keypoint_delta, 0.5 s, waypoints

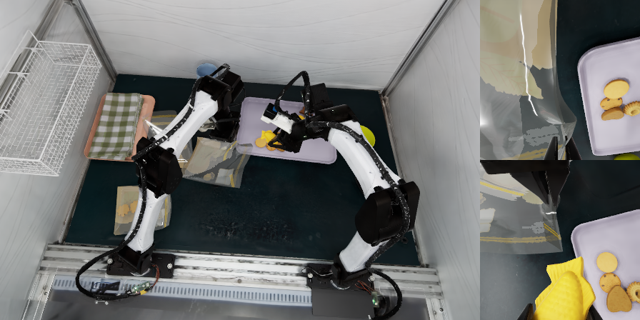R 119 755 470, -62 76 20, 36 4 93, 36. L -10 818 505, 24 97 -4, 35 -4 94, 5. Camera 961, 2 88 47, 100 -2 0

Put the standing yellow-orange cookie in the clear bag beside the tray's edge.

R481491478499497475481499471 L488501514501500504512499512
